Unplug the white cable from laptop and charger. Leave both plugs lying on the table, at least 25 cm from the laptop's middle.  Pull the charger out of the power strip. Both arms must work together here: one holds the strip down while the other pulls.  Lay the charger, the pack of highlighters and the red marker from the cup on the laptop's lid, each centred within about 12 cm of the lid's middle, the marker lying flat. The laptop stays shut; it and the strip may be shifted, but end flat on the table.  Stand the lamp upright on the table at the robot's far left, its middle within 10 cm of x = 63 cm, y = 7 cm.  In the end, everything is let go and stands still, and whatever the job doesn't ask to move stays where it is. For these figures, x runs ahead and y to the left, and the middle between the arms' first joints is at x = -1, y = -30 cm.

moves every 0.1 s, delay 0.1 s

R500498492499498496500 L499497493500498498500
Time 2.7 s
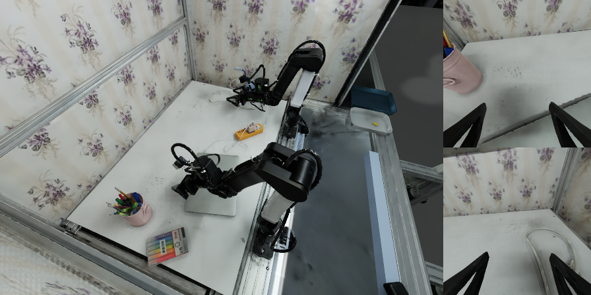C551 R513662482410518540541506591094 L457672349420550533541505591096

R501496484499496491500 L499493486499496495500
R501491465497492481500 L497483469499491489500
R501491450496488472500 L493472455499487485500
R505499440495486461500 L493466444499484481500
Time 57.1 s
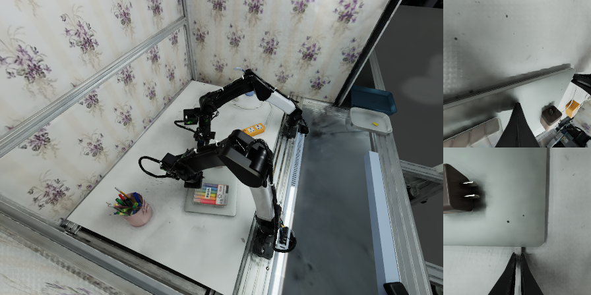C551 R478691401496592460401500510009 L473687360508590544507456589000

R508491540506500498492 L517529474484499493500
R508491539507501498492 L517530474484499493500
R508491538508503497492 L517530474484499493500
R507491533508503498492 L517529474485499493500
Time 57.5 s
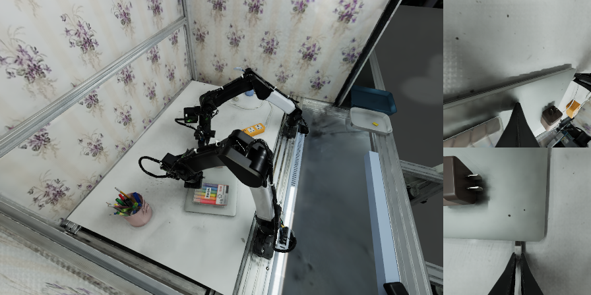C551 R478691407497592461401501510009 L473688360508590543507456590000

R506491518505501499492 L517529474485499493500
R506491509504499500492 L517529474485499493500
R505491506504499500492 L517529474485499493500
R504491504503499500492 L517529474485499493500
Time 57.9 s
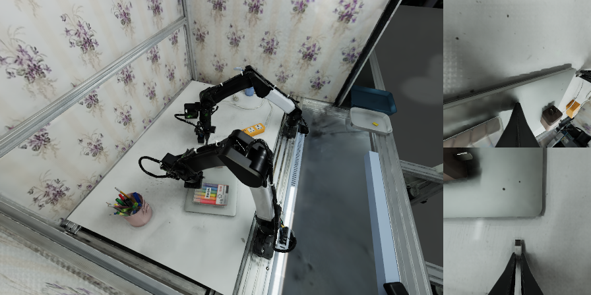C551 R479691412498593464401502512009 L473688360508590543507456590000

R501491502 L517529474485499493500
R499491500 L517529474485499493500
R497492499 L517529474485499493500
R497495498 L517529475485499493500
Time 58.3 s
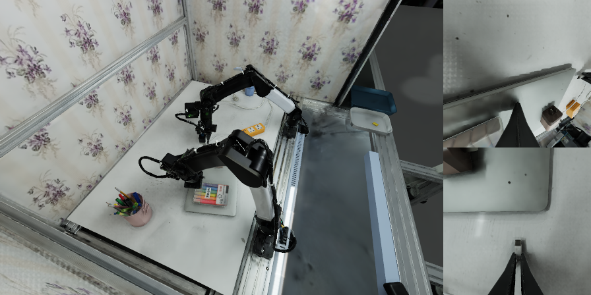C551 R480690413498594466401502511009 L473688360508590543507456590000

R498498498 L517529475485499493500
R498500498 L517529474485499493500
R498500498 L517529474485499493500
R498500498 L517529474485499493500
R498500498 L517529474485499493500
R498500499 L517529474485499493500
R498500498 L517529474485499493500
R498500499 L517529475485499493500
R498500499 L517529475485499493500
L517529474485499493500
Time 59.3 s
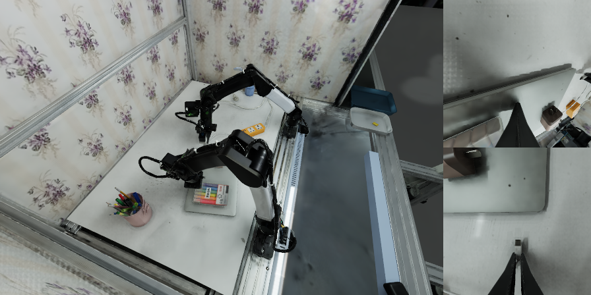C551 R480689413498594466401502511009 L473688360508590543507456590000

L517529474485499493500
L517529474485499493500
L517529474485499493500
L517529474485499493500
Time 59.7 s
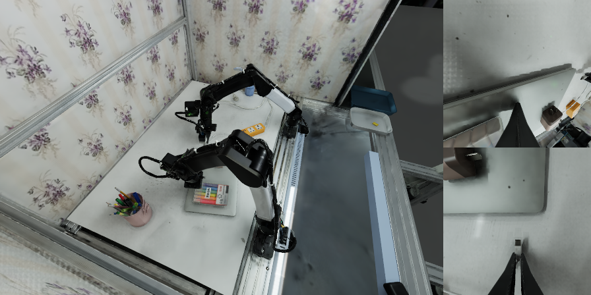C551 R479689412497594465401501511009 L473688360508590543507456590000

L517529474485499493500
L517529475485499493500
R498501508500506500492 L513519482491499496500
R496500516500511500492 L509510489498499499500
R493499531500522500492 L504501494501499501500
R491497546500531499492 L501493501504500502500
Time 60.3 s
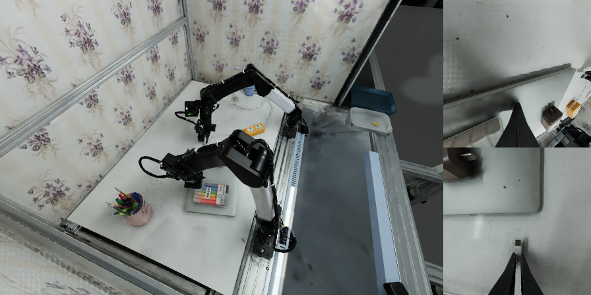C551 R478690414495594465401501517009 L473688360506589544508455589000

R488497553501533500492 L500484500
R485498552501531501492 L501474500
R489502536502522501492 L493457494501501504514
R495505521502514501492 L484442490499503508511
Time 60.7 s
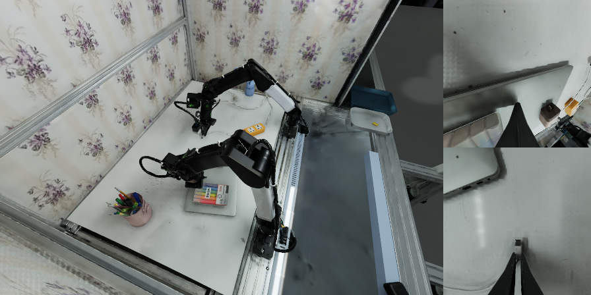C551 R474690430485593467411502545009 L474684360508589545508455589002

R498505510502508500492 L468439478496506513508
R500505505502505500492 L460445466492508517500
R500502504502503500492 L457454457488510518500
R501503504502503500492 L458460453486512519500
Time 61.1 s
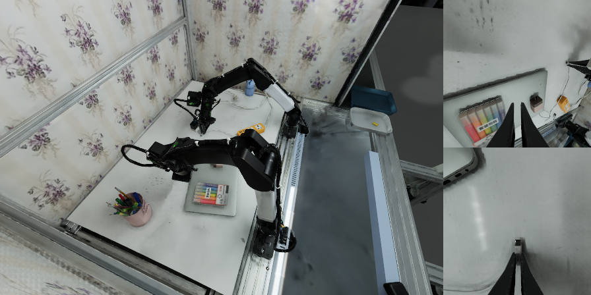C551 R474691432484593468413502550009 L460664354494590544520458589012

R503503504502502500522 L456464454485513519500
R503503504502502499522 L454470454484514519500
R504496504503502499517 L451477453484513518500
R504489504503502499500 L449480452484513518500
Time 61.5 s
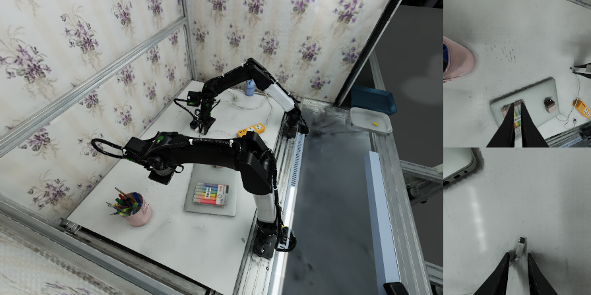C551 R473691432483593468414501550029 L444650342478591535537475589012

R503476504502502499500 L445482451485513519500
R503463503 L443483451485513519500
R501460503 L442485453486513520500
R502463503 L442486455486513520500
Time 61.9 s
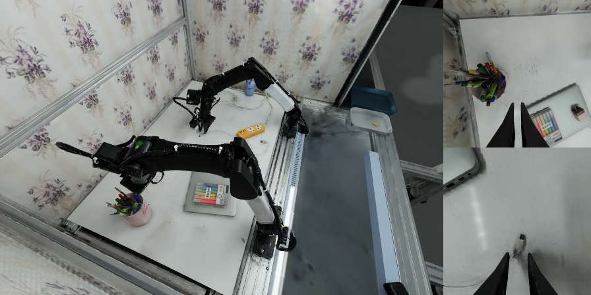C551 R472686433483593469414501551029 L427643328463589528550494586012

R505477502 L458499470489510514500
R507488502501501498500 L470509484492507510500
R506494502501502498500 L483518497495504505500
R504494502 L486522501497502504500
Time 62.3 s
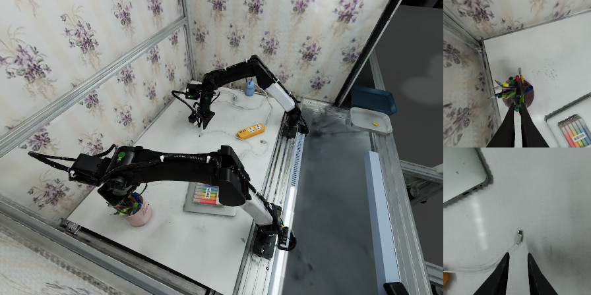C551 R473681433483593469414501551029 L418643321456586525557505582012

R503494502 L487523502497500503500
R503494502 L488522503498500503500
R503494502 L488515502498500503500
R502495502 L489512501498499503500
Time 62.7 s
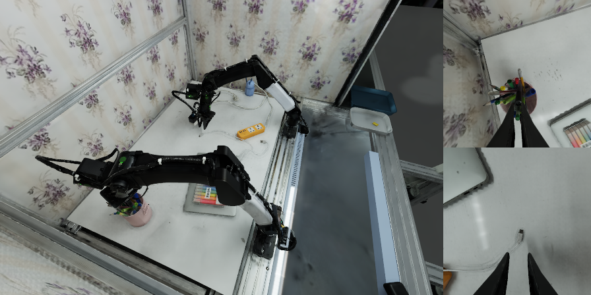C551 R473680433483594469414501552029 L417649322456587525558506581012

R501497501 L490508500498499503500
L491508500
R501503500 L493507499
R501503500 L493507499
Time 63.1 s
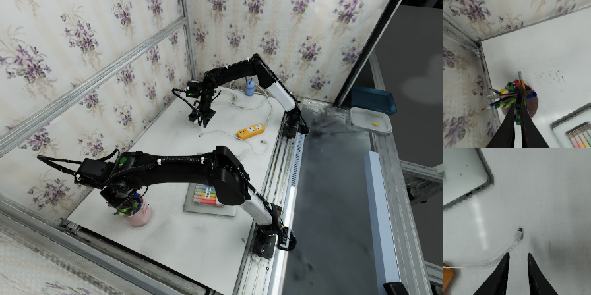C551 R473679433482594470415500552029 L416649322455586524558507581012

R501503500 L494508499
R501503500 L494508499
R501503500 L495507499
R501503500 L496505499
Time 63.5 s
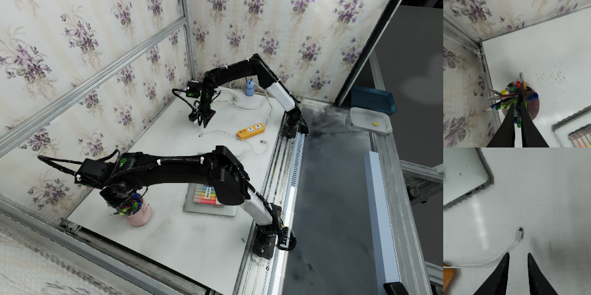C551 R474679433482594470415501552029 L415651322455586523557508582012

R500503500 L498501499
hold
hold
hold
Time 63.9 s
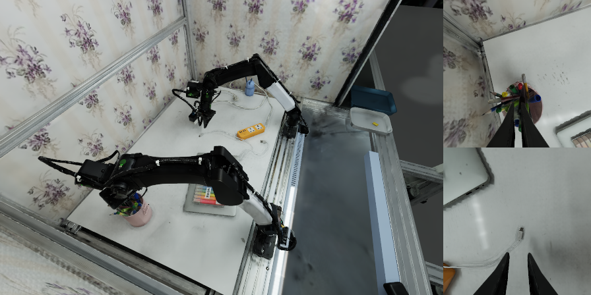C551 R474679433482594470415501552029 L414651322454586523557509582012

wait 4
L499504502501501500500
L498508503
L497509504500502500500
L495509505
L494509506501503501500
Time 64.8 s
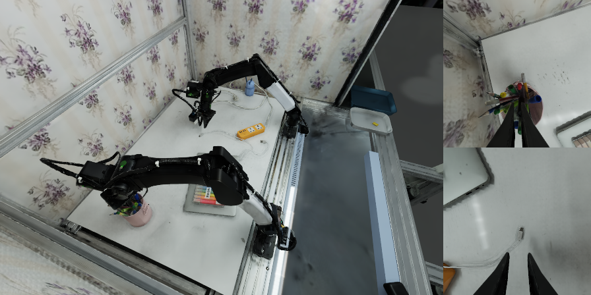C551 R474679433482594470415501552029 L414653322455586523557509581012

L494510505501503500500
L495510504501503500500
L495509504
L495507505501503501500
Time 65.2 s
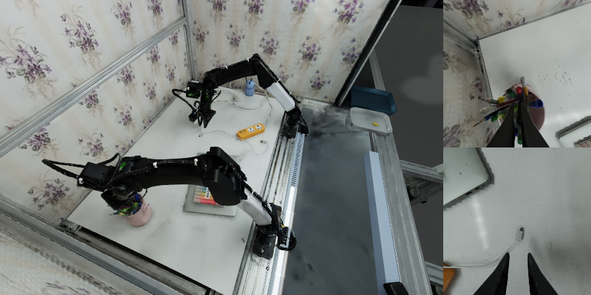C551 R474679433482594470415501552029 L413656323455586523558509581012

L496505505
L497504505
L498504504
L499503504
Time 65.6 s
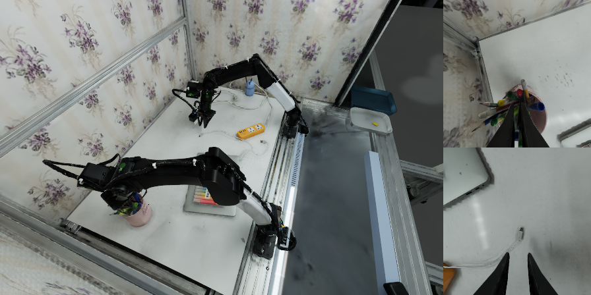C551 R474679433482594470415501552029 L412657323454586523558509581012

L499503503
L499503503
L499503503
L499502502
hold
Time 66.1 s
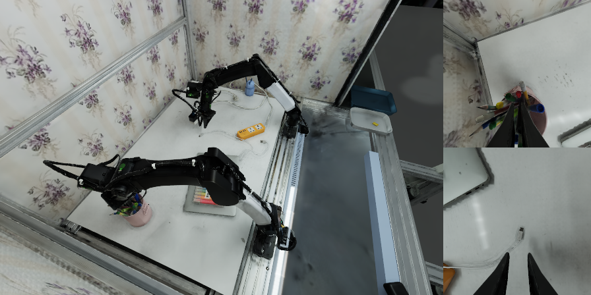C551 R474680433483594470415501552029 L412658324455586524560508580012

hold
L500498500
L500498500
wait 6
L499501500
L497503501
L496505502
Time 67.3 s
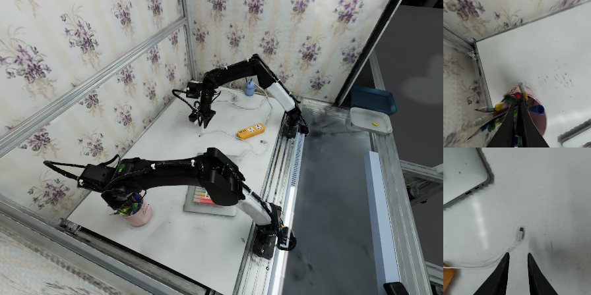C551 R474680433483594470415501552029 L412658324455586525560508580012

L495508502
L496509502
L495512501
L495512501
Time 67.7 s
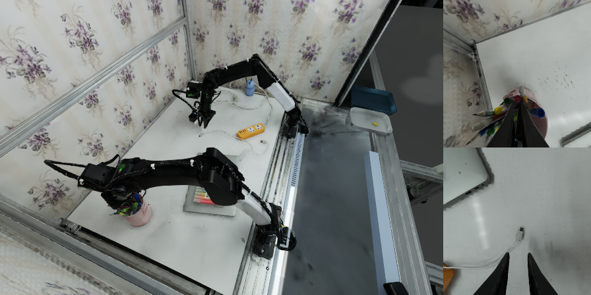C551 R474680433483594470415501552029 L411659325454585525560509579012

L496511501
L497509500
L498507500
L499506499
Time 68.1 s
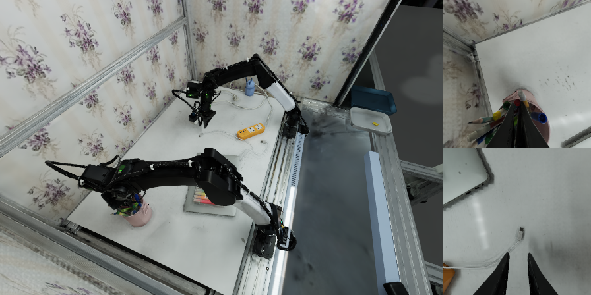C551 R474680433483594470415501552029 L410660325454585525561509579012

L499507499
L499506499
L499506499
L499506499
L499504499
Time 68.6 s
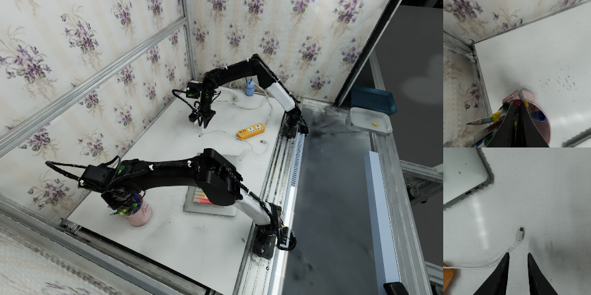C551 R474680433483594470415501552029 L410661325455586525561509579012

hold
hold
hold
hold
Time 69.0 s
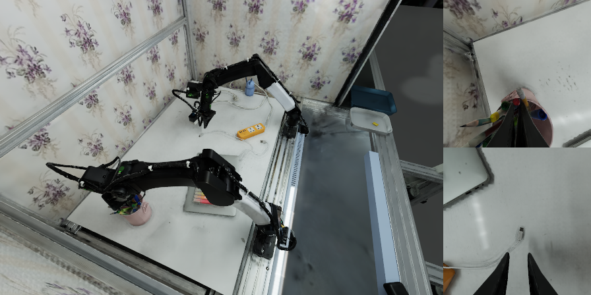C551 R474680433483594470415501552029 L410662325455586525560508580012

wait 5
L498499501
L495499502
L495498502
L496497502
L500497502
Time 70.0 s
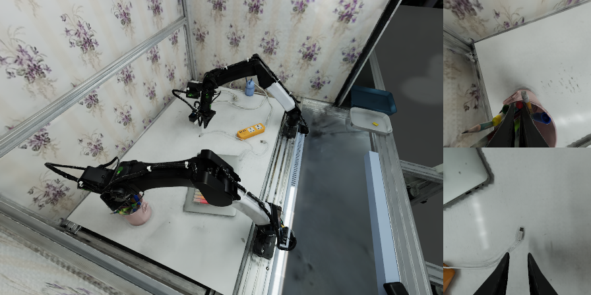C551 R474680433483594470415501552029 L408662325455586525560509580012

L501497501
L501497501
L501497501
L501497501
L501498501
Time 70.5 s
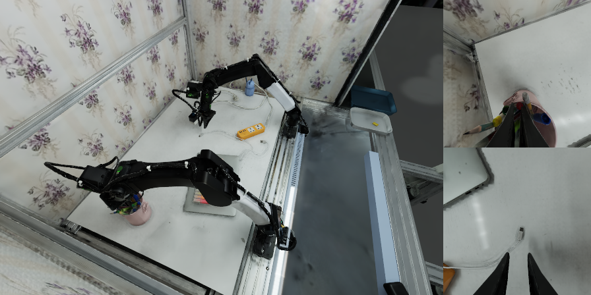C551 R474680433483594470415501552029 L408661325454586525560509580012

hold
hold
hold
hold
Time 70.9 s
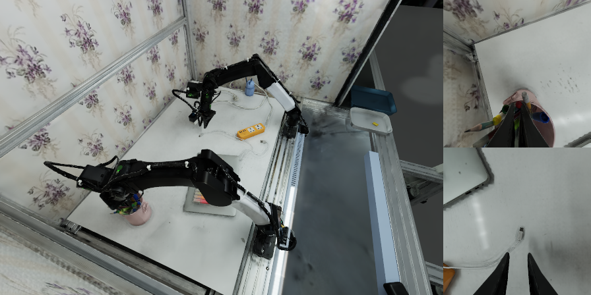C551 R474680433483594470415501552029 L408661325455586525560509580012

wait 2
L500500500500500500495
L500500500500500500495
L500500500500500500495
L500500500500500500495
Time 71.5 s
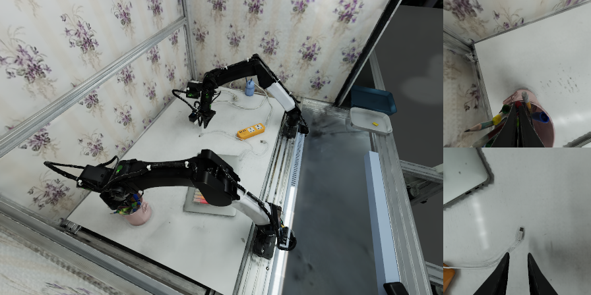C551 R474680433483594470415501552029 L408661325455586525560509580005

L500500500500500500495
hold
L498495502500500500508
L497489504
L494480507
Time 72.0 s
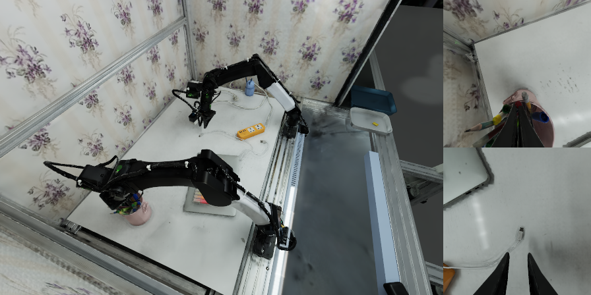C551 R474680433483594470415501552029 L408660326455586525560508580006

L493473510
L493466512500500501500
L496464513
L502460512500499503500
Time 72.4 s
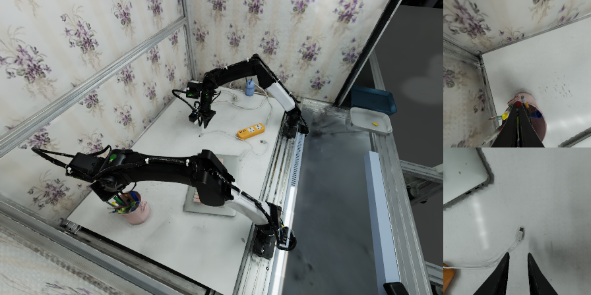C551 R474680433483594470415501552029 L403648330451583526560511579006

L506458511501499507500
L510457510501499509500
L509444510502499513500
L506430510502499519500
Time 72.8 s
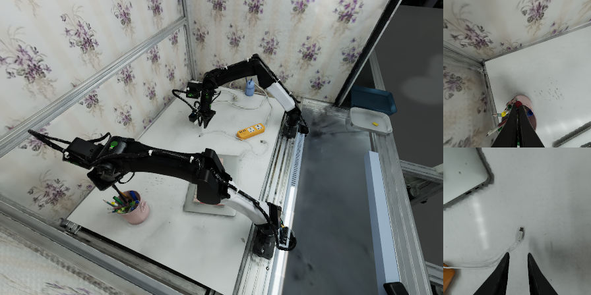C551 R474680433483594470415501552029 L404641334449582527560512579006

L505425510503498522500
L503442505502498518500
L501461501501498513500
L498478497501498508500
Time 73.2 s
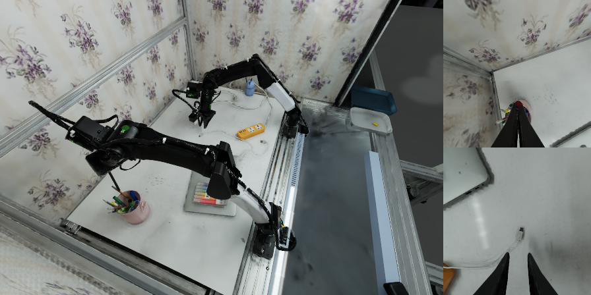C551 R474680433483594470415501552029 L406625338437572529558519579006

L499488496500498505500
L500488496500499505500
L500486496500499505500
L500484497500499505500
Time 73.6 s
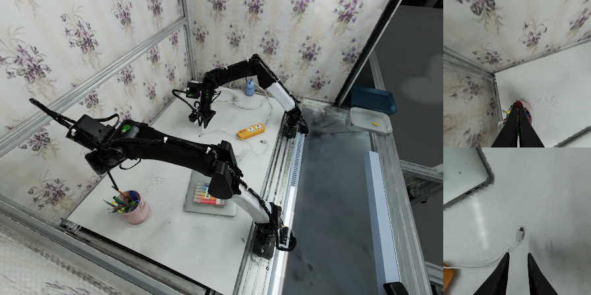C551 R474680433483594470415501552029 L405627338437572528557519580006

L500482498500499505500
L501486498500500504500
L500492499
L500498500
